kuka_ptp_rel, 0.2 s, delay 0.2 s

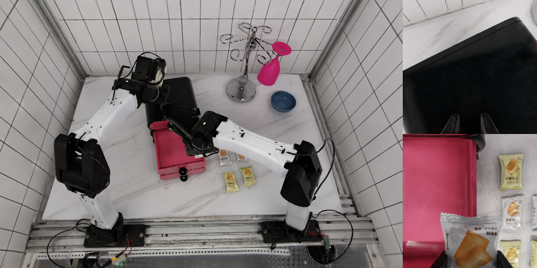R joints 56 109 99 -68 16 45, 266 8 158, 35 1 -94, 15 -99 5, 42. L joints -18 104 93 -39 -1 -1, 469 149 201, 60 -19 -78, -31 -95 0, 22. Camera -109 22 884, 50 -2 -86, -3 -100 1

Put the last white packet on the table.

R: PTP_REL {A1 -7.82, A2 -1.48, A3 -6.97, A4 7.33, A5 -2.35, A6 -7.34}
R: GRIP(40.2)
L: GRIP(21.7)
